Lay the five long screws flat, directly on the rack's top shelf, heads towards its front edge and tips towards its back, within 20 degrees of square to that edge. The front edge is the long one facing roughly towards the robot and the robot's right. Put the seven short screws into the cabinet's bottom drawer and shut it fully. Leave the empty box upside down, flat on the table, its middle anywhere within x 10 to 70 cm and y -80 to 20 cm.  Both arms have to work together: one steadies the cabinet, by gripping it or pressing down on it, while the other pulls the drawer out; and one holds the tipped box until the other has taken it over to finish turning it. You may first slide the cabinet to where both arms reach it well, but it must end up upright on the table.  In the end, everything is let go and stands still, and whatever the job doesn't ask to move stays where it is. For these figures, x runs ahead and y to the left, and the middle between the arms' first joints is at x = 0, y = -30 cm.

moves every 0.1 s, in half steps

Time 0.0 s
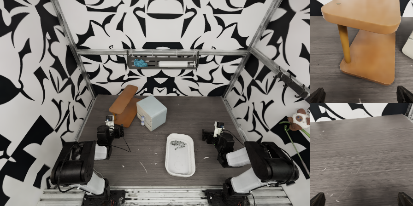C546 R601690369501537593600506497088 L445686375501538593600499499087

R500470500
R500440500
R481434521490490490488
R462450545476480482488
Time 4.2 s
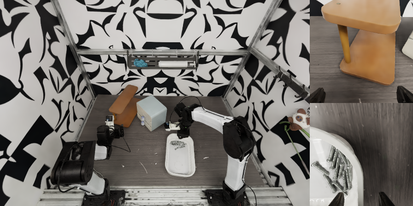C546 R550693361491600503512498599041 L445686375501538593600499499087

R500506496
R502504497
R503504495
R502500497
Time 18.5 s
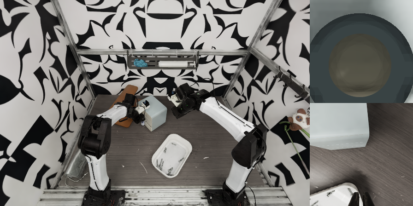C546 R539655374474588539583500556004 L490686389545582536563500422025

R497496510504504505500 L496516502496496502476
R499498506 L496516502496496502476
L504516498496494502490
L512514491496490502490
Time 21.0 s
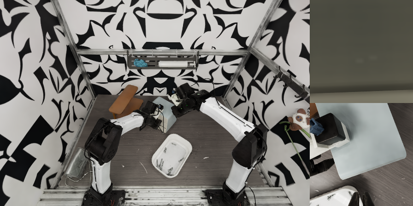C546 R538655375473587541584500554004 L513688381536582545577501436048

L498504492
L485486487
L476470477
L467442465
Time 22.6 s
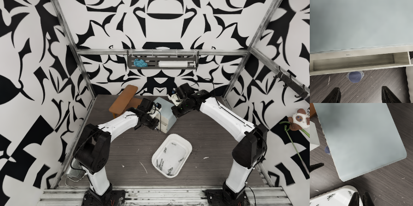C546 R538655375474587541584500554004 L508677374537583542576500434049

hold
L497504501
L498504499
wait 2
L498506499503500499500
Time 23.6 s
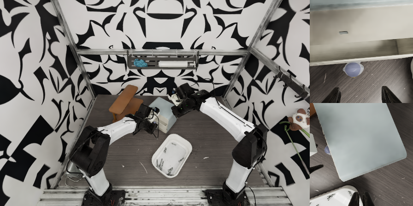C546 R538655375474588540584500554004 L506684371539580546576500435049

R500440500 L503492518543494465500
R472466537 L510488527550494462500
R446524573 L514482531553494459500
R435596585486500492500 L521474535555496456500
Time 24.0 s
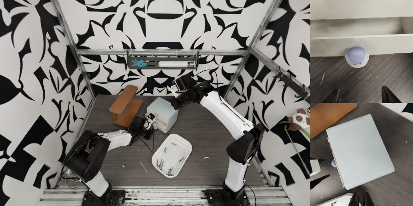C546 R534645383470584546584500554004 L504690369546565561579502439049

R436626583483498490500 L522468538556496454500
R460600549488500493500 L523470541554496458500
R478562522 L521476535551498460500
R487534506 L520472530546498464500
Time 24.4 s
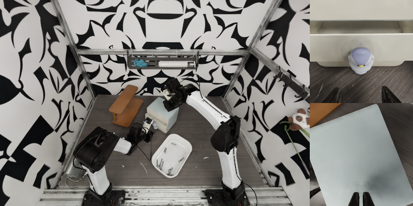C546 R529661390475589539584500554004 L505693372552544573581501442049

R488532505 L517464526543498465500
R489522503 L519458527534500473500
R488512505504500505500 L521460528524500482500
R490516501 L521464531516502488500
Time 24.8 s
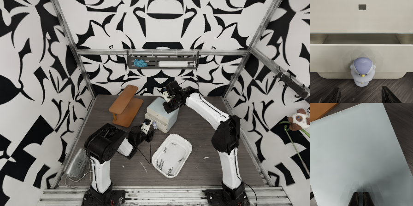C546 R528664391474588540584500554004 L506691375555529578582500443049

R492520502 L525476533511502493500
R494524499 L528488532506502494500
R494528499 L525498528
R495532497 L526502527
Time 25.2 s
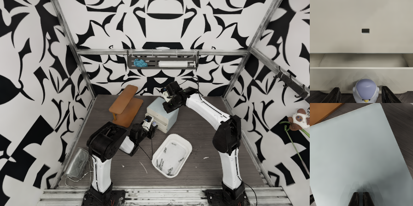C546 R528664391473587542584500554004 L509688380556524580582500443049

R496538495 L524504526
R496544495 L524508523
R497550494495498497500 L523512520
R497548494493500496500 L522512517
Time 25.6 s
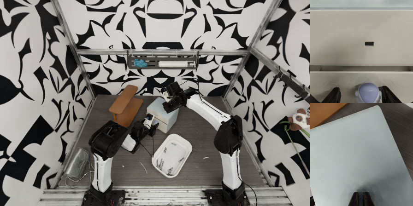C546 R528664392472585544584500554004 L510687383556523580582500443049

R498548492491500495500 L522512517
R498550492490500494500 L522512515
R498548492490500494500 L521514512
R498548492490500494500 L513514501
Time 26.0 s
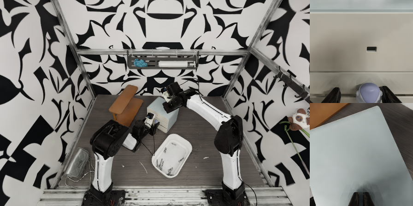C546 R528664392472585545584500554004 L511687385556523580582500443049

R497548489490498494500 L505512491494502503500
R497548489489498496500 L490518469489502507500
R497548489489498496500 L476524449485502510500
R500548488488500493500 L462528434484502512500
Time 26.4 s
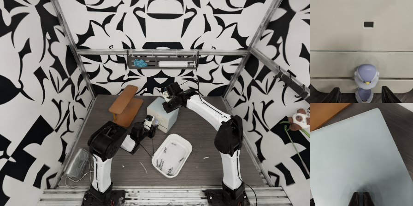C546 R527664393471584546584500554004 L509691379555530578582499443049

R503548488488500493500 L458530432484502512500
R503546488488500493500 L468534443487504511500
R503546488488500493500 L472532456490502510500
R504546486486500492500 L487518479494502506500
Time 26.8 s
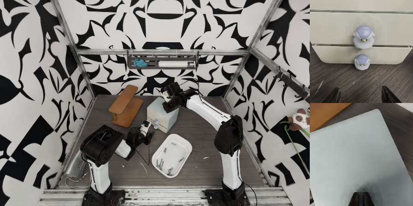C546 R527664393471584546584500554004 L503696370553539576582499443049

R504546486486500492500 L496506491
R504546486486500492500 L501496498
R504546486486500492500 L502496501
R504546486486500492500 L503496499
R504546486486500492500
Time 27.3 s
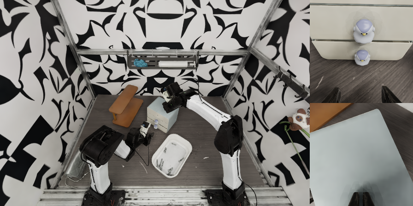C546 R527664393471584546584500554004 L502696370552539576582499443049

R504546486486498492500
R504546486486500492500
R504546486486500492500
R504546486486500492500
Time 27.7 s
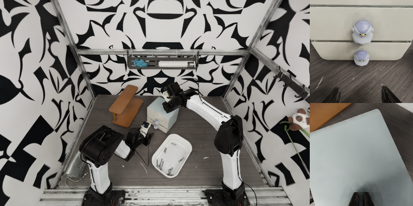C546 R527664393471584546584499554004 L502696369553539575582500443049

R504546486486500492500
R502546485486498492500
R504548486486500492500 L511512513
R504550486486500492500 L522524526500502500500
R504552486486500492500 L535530543
R504554486486500492500 L544532551
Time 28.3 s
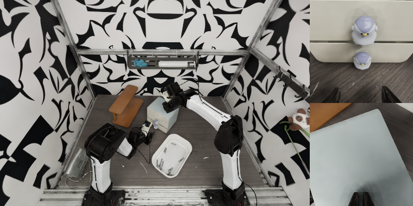C546 R527664393471584546584499554004 L505699374553540575582499442049

R504554486486500492500 L544518551
R504554486486500492500 L544510548
R505554484486500492500 L535508536
R505554484486500492500 L527516525
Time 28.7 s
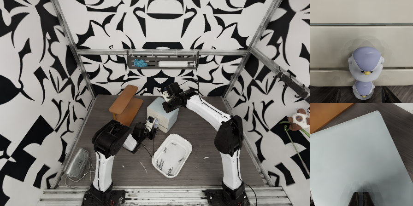C546 R527664393471583547584500554004 L510698381555537575581500441049

R506554482484500491500 L515524511
R506554482484500491500 L510528503494500503500
R506554482484500491500 L507526500494498503500
R506554482484500491500 L507522500
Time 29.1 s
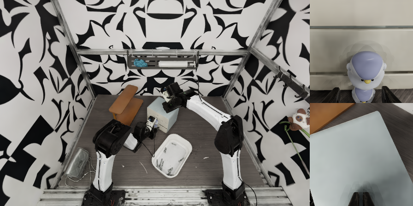C546 R527664393471583547584500554004 L511699382555538575581500441049

R506554482484500491500 L507520500
R506554482484500491500 L506518501
R506554482484500491500 L506516501
R506554482484500491500 L502510501
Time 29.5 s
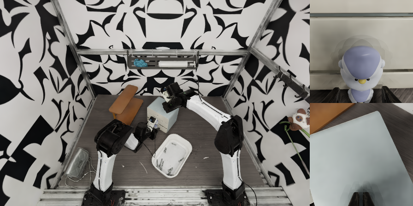C546 R527664393471583547584500554004 L512701382554539574581500441049

R506554482484500491500 L499504502
R506554482484500491500
R506554482484500491500 L499500502501500498471
R506554482484500491500 L500500500501500498471
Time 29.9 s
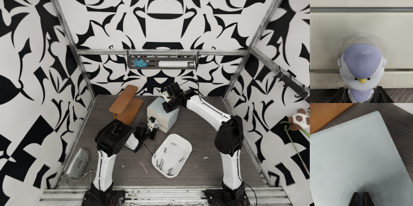C546 R527664393471583547584500554004 L512701382554540575581500442031

R506554482484500491500 L500500500501500498485
R506554482484500491500 L500498500501500498495
R506554482484500491500 L500498500501500498474
R506554482484500491500 L500498500501500498474
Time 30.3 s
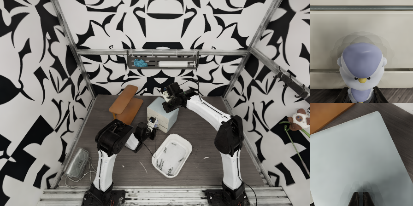C546 R527664393471583547584499554004 L512701382554540575581500442026

R506554482484500491500 L493498492501500498474
R506554482484500491500 L487498483
R506554482484500491500 L475498467
R506554482484500491500 L468498456
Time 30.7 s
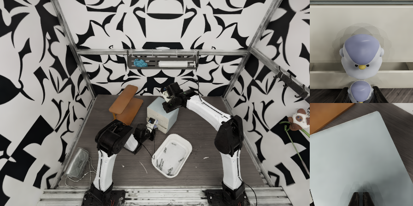C546 R527664393471583547584499554004 L510701380554538575581500442026

R506554482484500491500 L461498443
R506554482484500491500 L461498440
R507554481483500490500 L459498439
R507554481483500490500 L460496442
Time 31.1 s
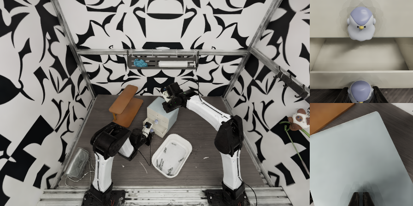C546 R527664393471583547584499554004 L504701372553538576582500443026

R507554481483500490500 L461496443
R507554481483500490500 L462496446
R507554481483500490500 L467496453
R507554481483500490500 L473496459
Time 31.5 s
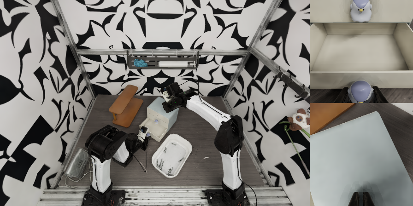C546 R527664393471583547584499554004 L499701364553538576582500443026

R507554481483500490500 L483496474
R507554481483500490500 L488494484
R507554481483500490500 L494494490
R507554481483500490500 L494494490
R507554481483500490500 L494496490
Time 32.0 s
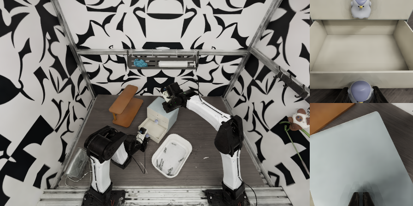C546 R527664393471583547584499554004 L498701362553539576582500443026

R507554481483500490500 L493496492
R507554481483500490500 L497496494
R507554481483500490500 L499496497
R508554482483500490500 L501496498
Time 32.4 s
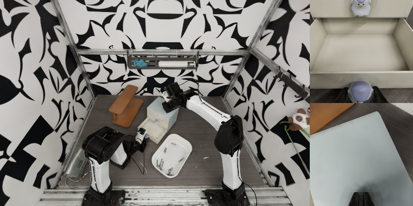C546 R527664393471583547584499554004 L497701361553539575582500442026

R508554482483500490500 L503496499
R508554482483500490500 L503494499
R508554482483500490500 L503496499
R508554482483500490500 L504496500
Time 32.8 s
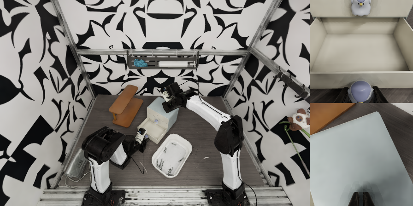C546 R527664393471583547584499554004 L497701361553540575582500442026

R508554482483500490500 L504496500
R508554482483500490500 L504496500
R508554482483500490500 L504496500
R508554482483500490500 L504496500
R508554482483500490500 L504496500
R508554482483500490500 L503496502
R508554482483500490500 L503496502
R508554482483500490500 L502496501
R508554482483500490500 L503496502
R508554482483500490500 L502496501
R508554482483500490500 L502496501
R508554482483500490500 L502496501
R508554482483500490500 L502496501503502499524
R508554482483500490500 L502496501503502499524
R507536483483500490500 L502496501502500501521
R505516487483500490500 L495508501
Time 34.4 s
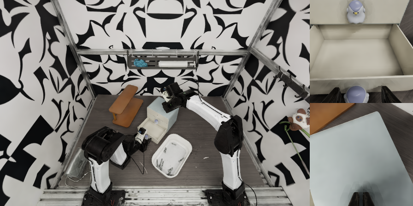C546 R527664393471584547584499554004 L498699361556536574580499440049

R504498489484500491500 L485506494497494505500
R505482491486500492500 L475500488497494505500
R503458495490500494500 L469492473495494504500
R501434498494500499500 L464492463494496506500
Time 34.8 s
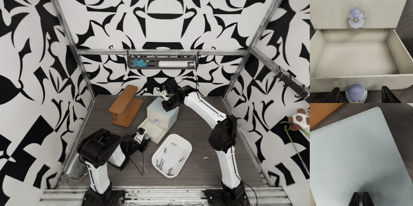C546 R527662394475588541584499554004 L497695359556534575580500440049

R523440513499504502500 L468482463486496508491
R549460519499510502500 L478472466479498509491
R580484533497518501500 L508470458461502512485
R605484554499524502500 L530484448440504516490
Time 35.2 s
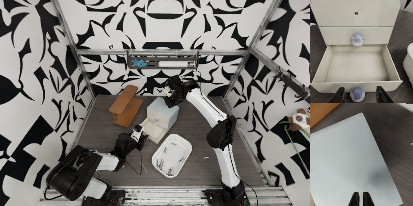C546 R534658397478589541587499549004 L497681356558532575579498439034

R603480557502524504500 L561502427417506528485
R587478550504520505500 L570520402401504540490
R546476529507510504500 L569534372397498558489
R516476516507504504500 L562532349398494573494
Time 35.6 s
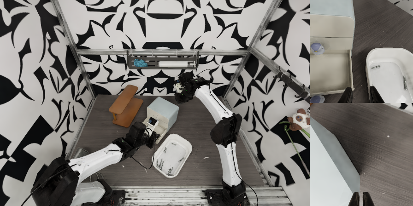C546 R549659403484589542592499538004 L516669346562557554573483433018

R495476509507500504500 L548534336413490586500
R493476508507498504500 L528542336431486596500
R493474508507498504500 L489562362452484592500
R493474508509500505500 L454570400471482582500
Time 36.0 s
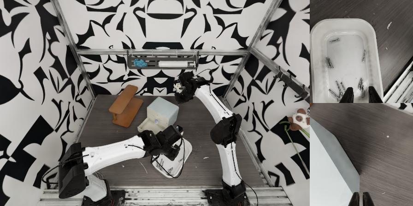C546 R549658404484589542592499538004 L534668321543586529573485434017

R493478508507498504500 L430562448486480564500
R495486504505500503500 L435540481495484545500
R495486504505500503500 L450520499501488531500
R496490502 L463512504503492523500
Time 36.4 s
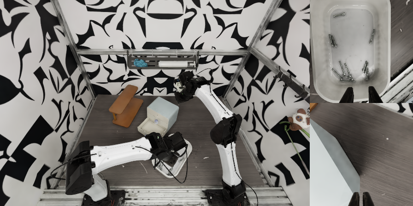C546 R548657404483588543592499538004 L529673317527593526579494439017

R496490502 L470510504502494520500
R499492502 L473512503503496518500
R499492502 L476512502503498515500
R500492500 L482510499502500513500
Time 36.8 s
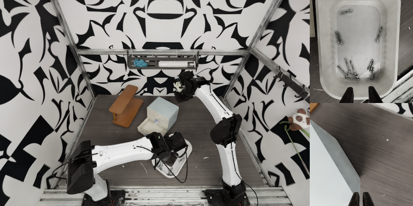C546 R548657404483588544592499538004 L526674318521594527580499440017

R500494500 L489506498500500507500
R500494500 L496504500
R500494500
R501494498
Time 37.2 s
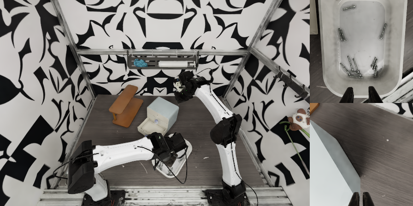C546 R548657404482588544592499538004 L525674317518594528580502440017

R501494498
R501496498
R501496498
R501496498
R501496498
hold
R501496498
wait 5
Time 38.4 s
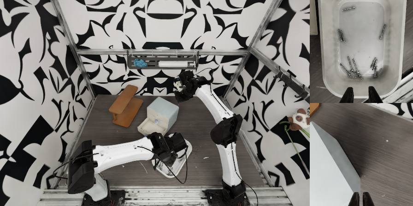C546 R548656404482588545592499538004 L525674318519594528580501440017

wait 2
L518510489489518503508
L532520481478534506508
L543548474472546509505
L539576472468550512500
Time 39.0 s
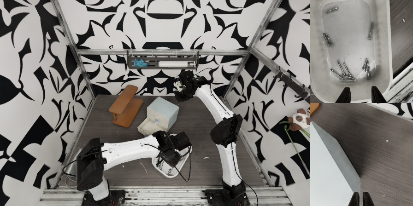C546 R548656404482588545592499538004 L531678316520596517571497430024

L525594473472544509500
L522598478477536503500
L513594485487524499500
L504596489491514499500
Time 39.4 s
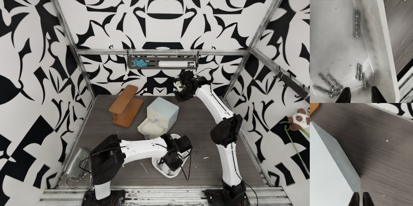C546 R548656404482588545592499538004 L534692313518598504560493420024

L501586494496508500500
L502574497
L503556499
L498546499
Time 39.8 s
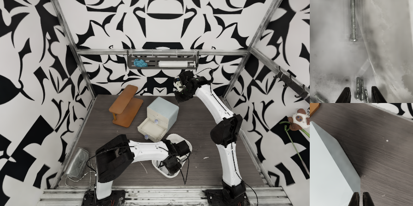C546 R548656404482588545592499538004 L535702313519598504558492419024

L495536497
L491532495
L490526494
L488524493495502504500
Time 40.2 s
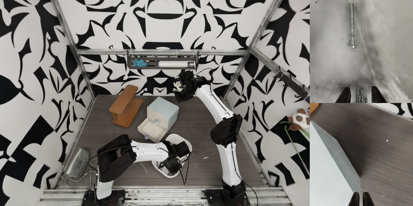C546 R548656404482588545592499538004 L536704314521598505558491419024

L486520492495502504500
L483520493494502506500
L482520492494502506500
L482520492494500506500
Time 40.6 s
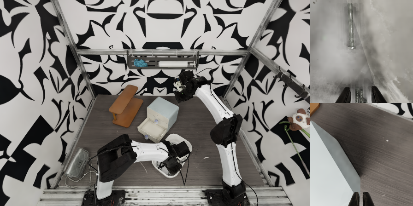C546 R548656404482588545592499538004 L536704313521598504557491419024

L483518493494500506500
L487514495497500505500
L487514495497500505476
L487514495497500505476
